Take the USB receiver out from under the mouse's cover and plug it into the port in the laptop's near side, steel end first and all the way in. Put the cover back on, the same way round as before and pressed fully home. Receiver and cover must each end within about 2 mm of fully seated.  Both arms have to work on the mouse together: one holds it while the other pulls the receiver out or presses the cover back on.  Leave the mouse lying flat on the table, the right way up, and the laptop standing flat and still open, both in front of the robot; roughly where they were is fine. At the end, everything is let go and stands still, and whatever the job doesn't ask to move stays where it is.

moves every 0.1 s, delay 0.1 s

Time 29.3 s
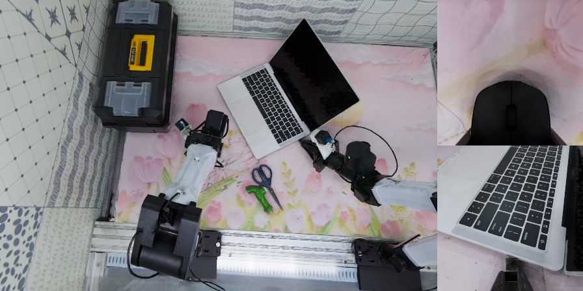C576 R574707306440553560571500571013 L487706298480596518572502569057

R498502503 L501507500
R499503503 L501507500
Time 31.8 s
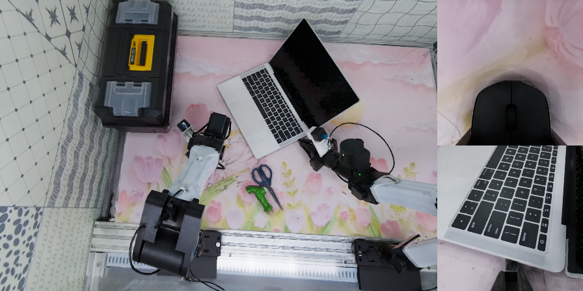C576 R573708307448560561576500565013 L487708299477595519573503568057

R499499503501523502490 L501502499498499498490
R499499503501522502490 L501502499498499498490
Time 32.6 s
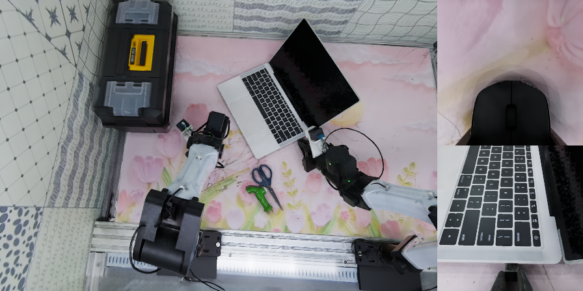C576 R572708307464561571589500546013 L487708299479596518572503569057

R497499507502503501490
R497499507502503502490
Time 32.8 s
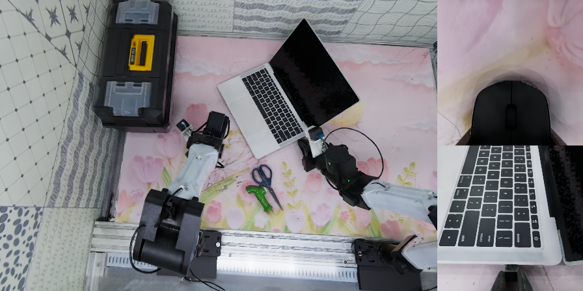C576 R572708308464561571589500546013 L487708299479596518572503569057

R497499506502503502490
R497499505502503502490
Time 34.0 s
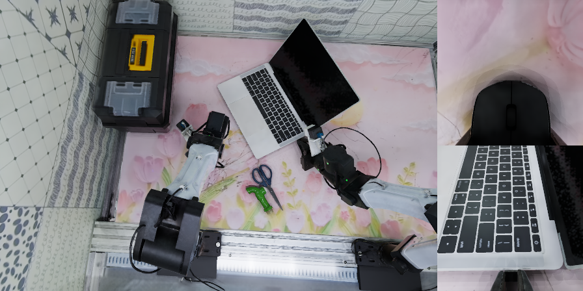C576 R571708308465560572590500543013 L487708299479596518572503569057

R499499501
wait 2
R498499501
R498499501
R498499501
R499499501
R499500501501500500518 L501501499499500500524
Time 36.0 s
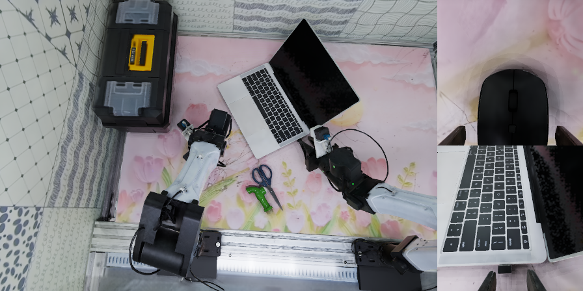C576 R574700307466556576591500541030 L489703297479597514572505569079

R508494478495499497500 L509442488
R508509480493499496500 L505454485
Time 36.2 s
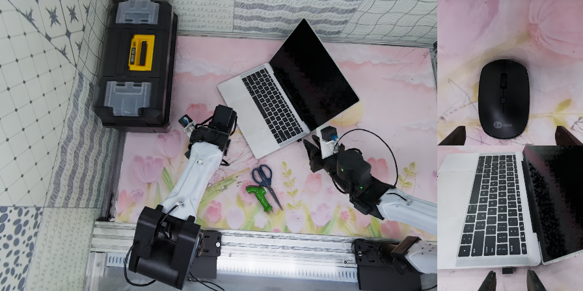C576 R574693306465553577591500541030 L491694298480596517573503569079

R506516483493499496500 L499473485
R505515485494499497500 L497484488
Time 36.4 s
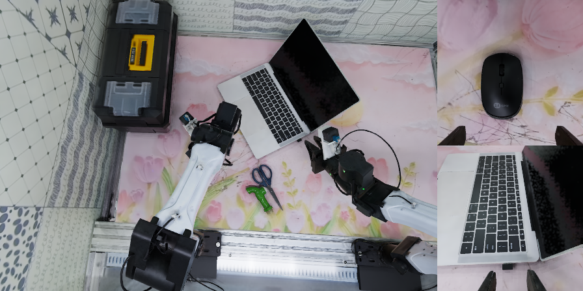C576 R575693305466554577591500541030 L493688296480597517573503569079

R503511487495499498500 L497487493
R503510488495498498500 L498487498503499501500
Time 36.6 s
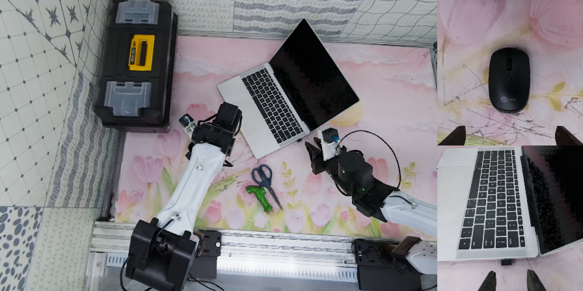C576 R575694304466555576591500541030 L492688294479597514572506569079

R502507490496499498500 L499487500504500500500
R501503494 L500486501505500500500
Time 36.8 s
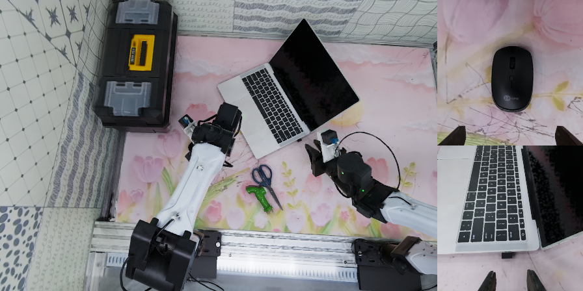C576 R576696302467558575591499541030 L492688294479597513572506569079

R499499497 L500488502504500500500
L500491502503500501500
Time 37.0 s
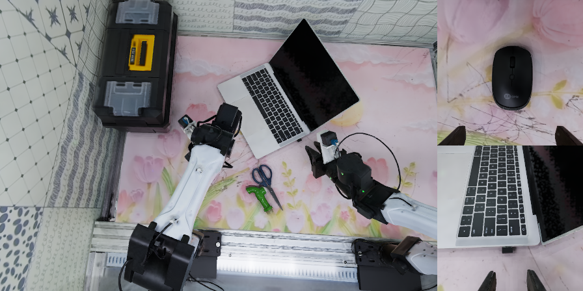C576 R576696301467559574591499541030 L492686294480597515572505569079

L498496502
L498500500
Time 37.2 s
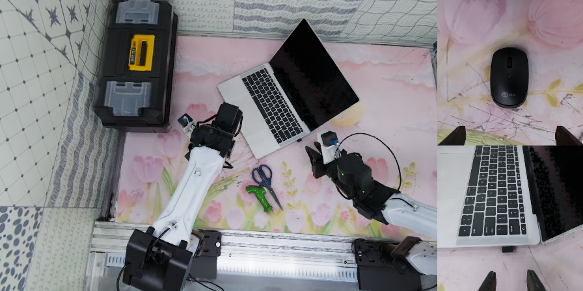C576 R576696301467559574591499541030 L492685294480597516572503569079

hold
hold
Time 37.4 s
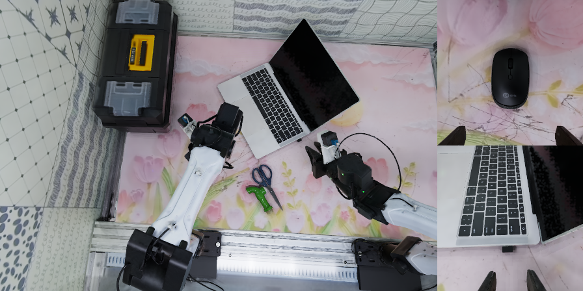C576 R576696301467559574591499541030 L492685294479596516572504569079

hold
hold
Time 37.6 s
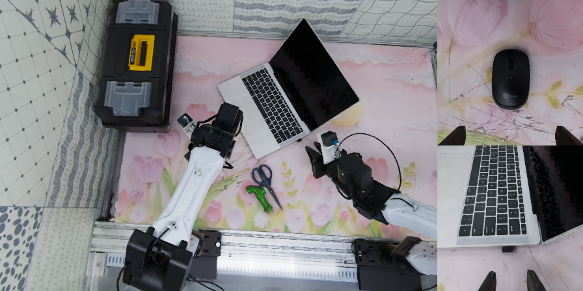C576 R576696301467559574591499541030 L492684294479596517572504570079

hold
hold
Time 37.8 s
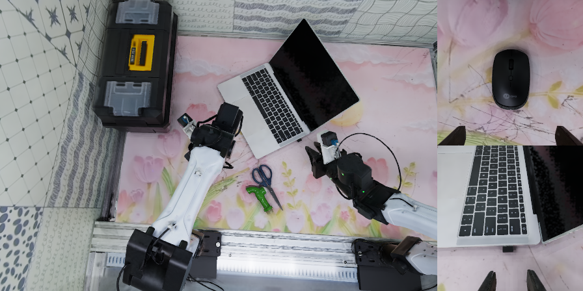C576 R576696301467559574591499541030 L492684294478596517572504570079

hold
hold
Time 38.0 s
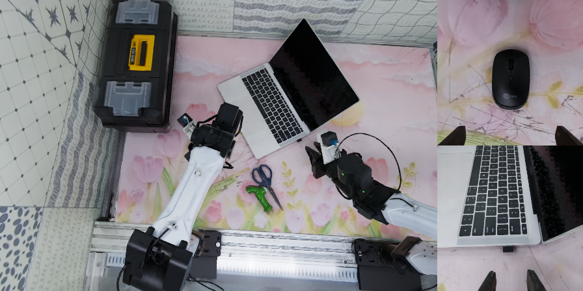C576 R576696301467559574591500541030 L492684294478596517572504570079

hold
hold
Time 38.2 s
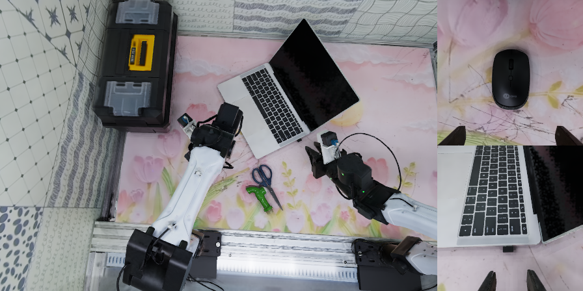C576 R576696301467559574591500541030 L492684294478596517572504570079

hold
hold
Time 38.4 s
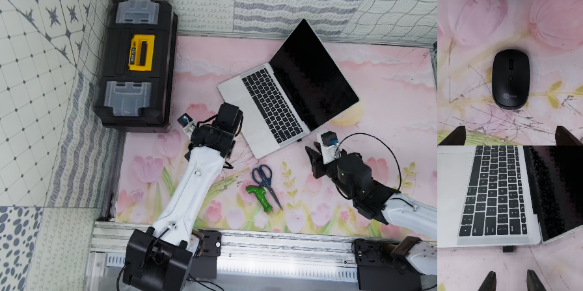C576 R576696301467559574591500541030 L492684294478596517572504570079

hold
hold
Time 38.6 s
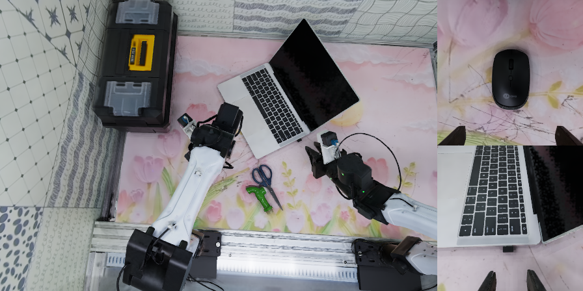C576 R576696301467559574591500541030 L492684294478596517572504570079

hold
hold
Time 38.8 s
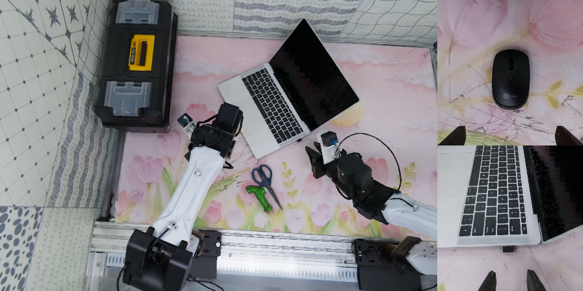C576 R576696301467559574591500541030 L492684294478596517572504570079

done
